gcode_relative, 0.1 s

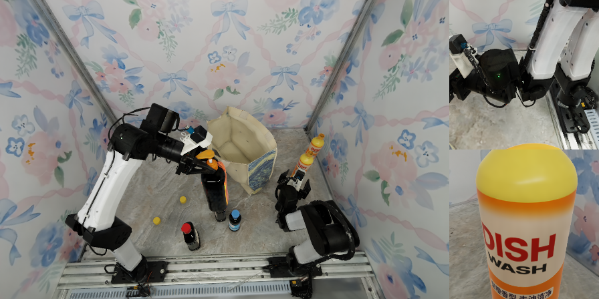R 336 -371 138, 81 -57 -11, -58 -82 1, 86. L 217 -1 441, -19 -89 -41, -98 18 7, 34. Camera -90 -32 918, 61 -1 -80, -3 -100 -1

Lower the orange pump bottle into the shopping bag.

T1 G91 G1 X0.0 Y0.0 Z0.0 A0.0 B0.0 C0.0 S87.6
T2 G91 G1 X6.0 Y-1.3 Z0.4 A0.0 B0.0 C0.9 S0.0
